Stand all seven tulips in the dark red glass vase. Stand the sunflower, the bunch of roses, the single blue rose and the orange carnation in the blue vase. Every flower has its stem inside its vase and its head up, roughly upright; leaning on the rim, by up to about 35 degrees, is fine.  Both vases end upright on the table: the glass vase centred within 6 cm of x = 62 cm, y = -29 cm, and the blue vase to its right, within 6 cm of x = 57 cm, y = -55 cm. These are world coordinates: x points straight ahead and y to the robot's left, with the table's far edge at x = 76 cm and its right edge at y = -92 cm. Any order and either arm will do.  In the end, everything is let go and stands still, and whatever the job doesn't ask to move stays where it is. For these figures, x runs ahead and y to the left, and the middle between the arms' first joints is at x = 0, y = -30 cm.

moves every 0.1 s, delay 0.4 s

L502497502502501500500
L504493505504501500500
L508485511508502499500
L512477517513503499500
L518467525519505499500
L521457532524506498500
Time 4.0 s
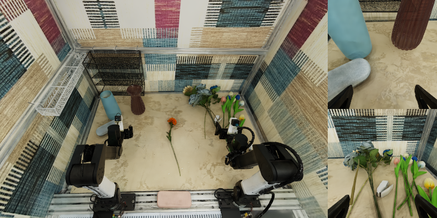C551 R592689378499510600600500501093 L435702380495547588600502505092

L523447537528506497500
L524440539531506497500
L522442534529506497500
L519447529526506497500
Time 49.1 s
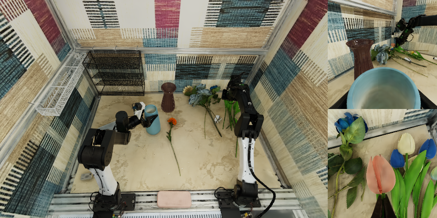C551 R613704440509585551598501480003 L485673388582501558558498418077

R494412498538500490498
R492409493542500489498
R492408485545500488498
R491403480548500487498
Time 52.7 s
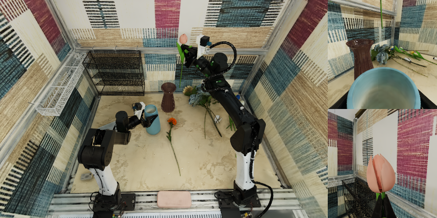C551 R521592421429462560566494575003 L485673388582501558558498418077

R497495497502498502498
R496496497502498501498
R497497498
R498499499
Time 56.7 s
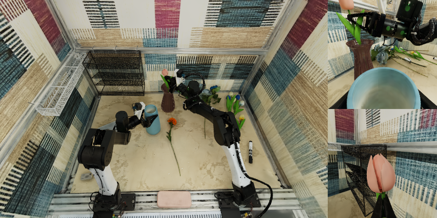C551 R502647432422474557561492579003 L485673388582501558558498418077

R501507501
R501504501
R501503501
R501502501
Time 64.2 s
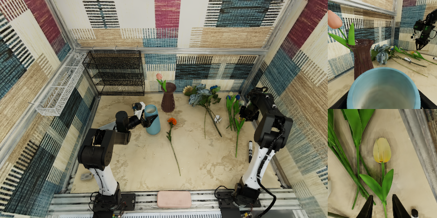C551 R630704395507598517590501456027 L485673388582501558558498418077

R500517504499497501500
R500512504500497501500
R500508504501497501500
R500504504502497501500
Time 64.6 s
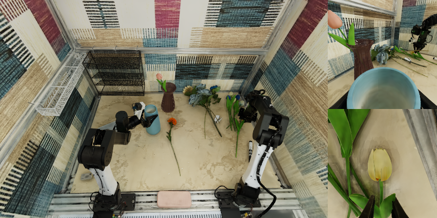C551 R632713397506599515590501456024 L485673388582501558558498418077

R500503504502497501500
R500503504
R500503503
R500503503
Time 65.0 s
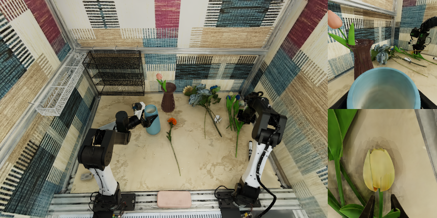C551 R632717397505599512590500457024 L485673388582501558558498418077

R500502503
R500502503
R500502503
R499502502
R499502500
hold
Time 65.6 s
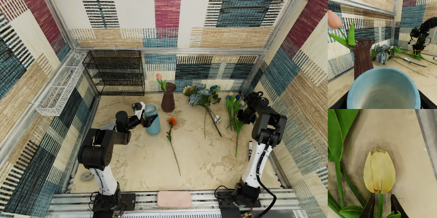C551 R632717397505599513591501458024 L485673388582501558558498418077

hold
R499500499499501500477
R500500499499501500477
R499500499499501500492
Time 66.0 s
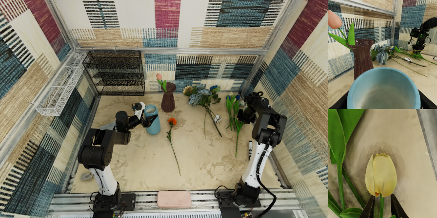C551 R632718398504599514591502459024 L485673388582501558558498418077

R500500499
hold
hold
hold
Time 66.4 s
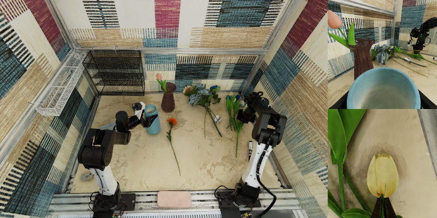C551 R632718398504599514591502459005 L485673388582501558558498418077

hold
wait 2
R500497500
R499494501502500500497
R500486502504500499497
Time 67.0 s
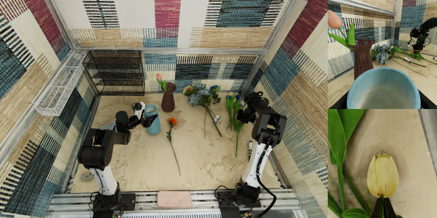C551 R632718398504599514591502459005 L485673388582501558558498418077

R501480503505500498497
R502469505508500497497
R502459506510500496497
R502451508512500496497
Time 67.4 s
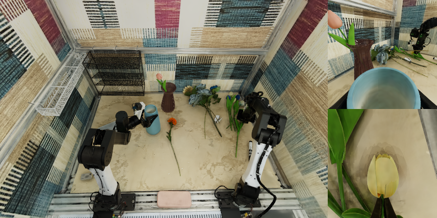C551 R632718398504599513591502459004 L485673388582501558558498418077

R502448508513500496497
R501454506512500496497
R501458504511500496497
R500459500512500495497
R498458498513500494497
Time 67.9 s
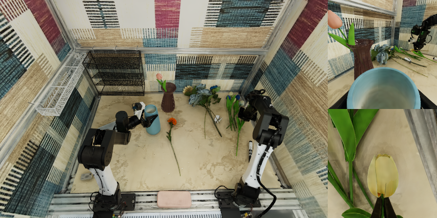C551 R632711399506598519591502459004 L485673388582501558558498418077

R497451494518500492497
R496443494522500490497
R495432489528500487497
R494423489533500484497
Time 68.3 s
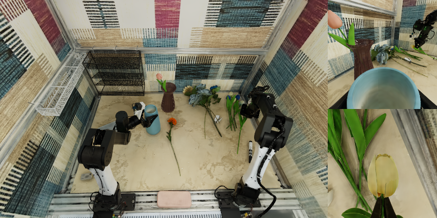C551 R632702399508596525591503459004 L485673388582501558558498418077

R490418483538500482497
R488415480541500481497
R486414478542500482497
R485411480543500482497
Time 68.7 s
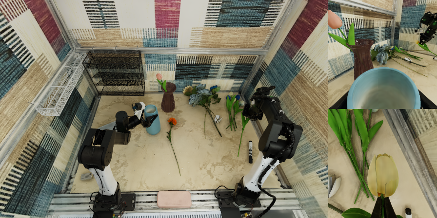C551 R630690391514591538591503459004 L485673388582501558558498418077

R483409488540499484497
R482409492537498486497
R482408503532497488497
R481411509528496490497
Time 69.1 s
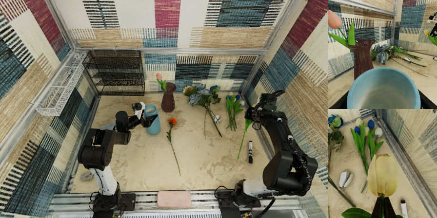C551 R624670380526571565592502461004 L485673388582501558558498418077

R480406521524494492497
R480397528523493493497
R477399532520491494497
R473410530516490495497
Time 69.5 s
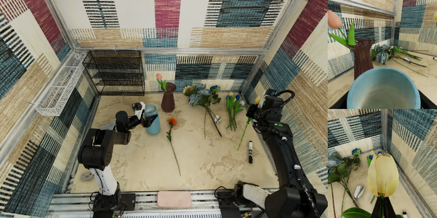C551 R617647376529546584594503465004 L485673388582501558558498418077

R464425526513487496497
R457434524512484496497
R445444521512479497497
R437449519513476498497
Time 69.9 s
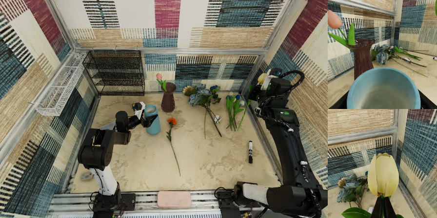C551 R610619387524527593596505474004 L485673388582501558558498418077

R426457517513471499497
R419461515514468500497
R413463514515466501497
R410460513518465502497
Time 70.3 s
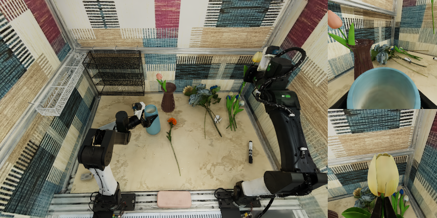C551 R597601396509517598599506490004 L485673388582501558558498418077

R413458512520466503497
R418457509520467503497
R427460507520469504497
R434463505520471504497
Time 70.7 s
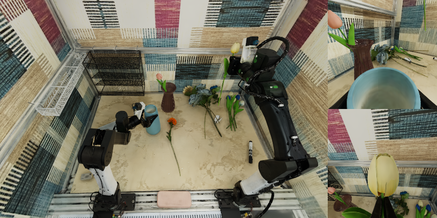C551 R572595404478512597597508521004 L485673388582501558558498418077

R443470502519474505497
R450475501518476506497
R459479499517480506497
R467479498516483507497
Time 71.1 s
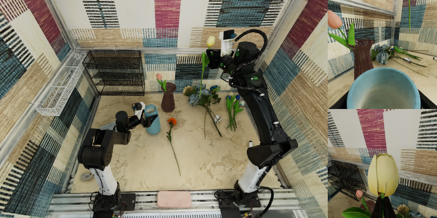C551 R548592412449502586586509551004 L485673388582501558558498418077

R475478495515486507497
R479475493515488507497
R484473491514490506497
R487473490513492505497
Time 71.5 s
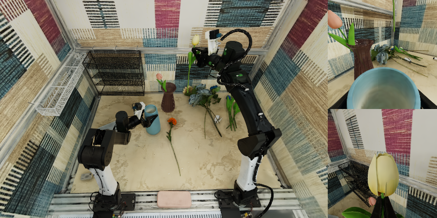C551 R533594417432495573573508568004 L485673388582501558558498418077

R492474489511495504497
R495475489510496504497
R496477489509497503497
R497477490509498503497
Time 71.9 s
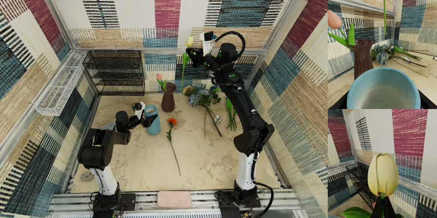C551 R527595419425489566565507575004 L485673388582501558558498418077

R497478491509498503497
R497479491509498503497
R498481492508499503497
R499485494506499502497
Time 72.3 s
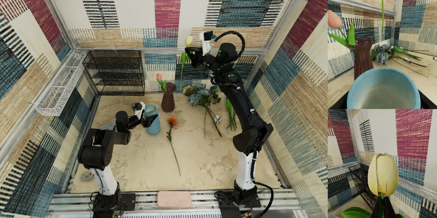C551 R526594419424487564563507577004 L485673388582501558558498418077

R500490496503500501497
R501495497
R501497498
hold
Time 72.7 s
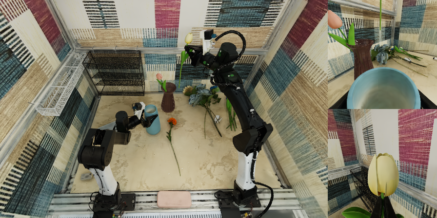C551 R526591417423482562562504578004 L485673388582501558558498418077

hold
hold
hold
hold
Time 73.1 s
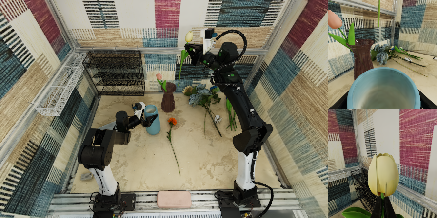C551 R525589417423480561562502579004 L485673388582501558558498418077

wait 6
R501498498
R501498498
R501498498
R501498499
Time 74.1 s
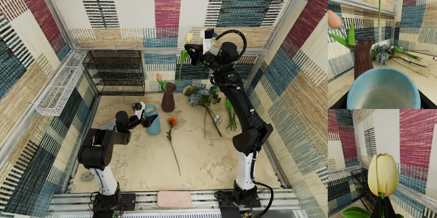C551 R525589417423481561562503579004 L485673388582501558558498418077

hold
R500502501
R500503502
R500502502
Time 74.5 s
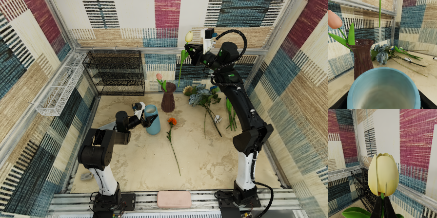C551 R526589416423481561562503579004 L485673388582501558558498418077

R500502501
hold
R498502503501500501497
R496501505502500502497
R491503508503500504497
R487506512503500505497
R482515518502500505497
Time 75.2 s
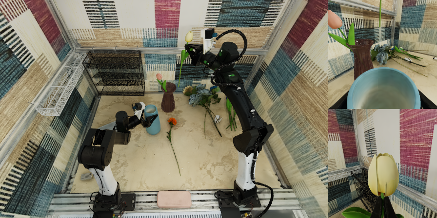C551 R526589416423481561562503579004 L485673388582501558558498418077

R479524526501501504497
R478536532498501502497
R478542533497502500497
R479542529496502498497
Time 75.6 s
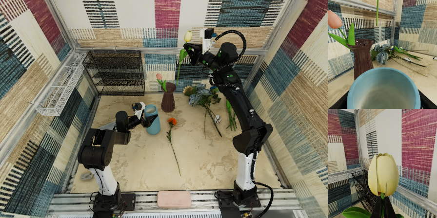C551 R523587416423477559561501579004 L485673388582501558558498418077

R480538525498502497497
R482540522498502496497
R483548522498503494497
R486556521498503494497
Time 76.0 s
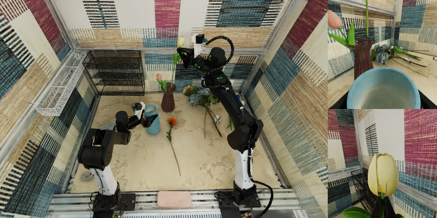C551 R517598422422479559560504580004 L485673388582501558558498418077

R487565521497503494497
R490569519497503495497
R493563515500502497497
R496553511502502498497
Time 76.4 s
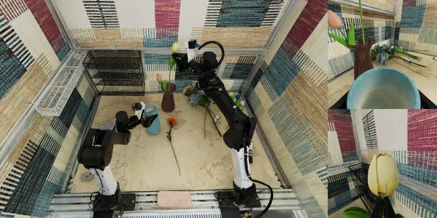C551 R511607426422483560560505580004 L485673388582501558558498418077

R497543508505502500497
R498536506506502501497
R498535506506502501497
R497534506505501500497
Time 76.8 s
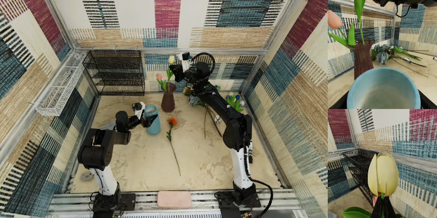C551 R509628429421492561561508579004 L485673388582501558558498418077

R496534508504501498497
R493534510501501496497
R491537512497501493497
R489534512494501491497
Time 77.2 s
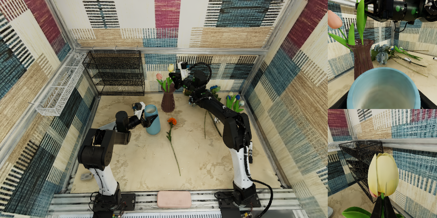C551 R509640430422493562561507579004 L485673388582501558558498418077

R489528513493502490497
R491521512494502491497
R493519511495502491497
R496523510495502493497
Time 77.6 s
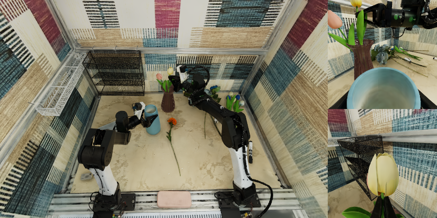C551 R508646431421494562561505579004 L485673388582501558558498418077

R497526509495502494497
R497526508496501496497
R497522508497501497497
R497519507498501497497
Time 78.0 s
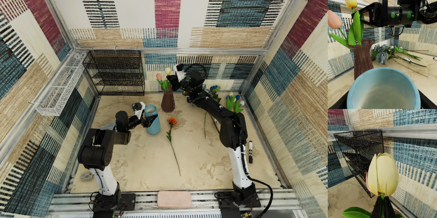C551 R505646432422501562562504578004 L485673388582501558558498418077

R498516506
R498508503
hold
R500496500
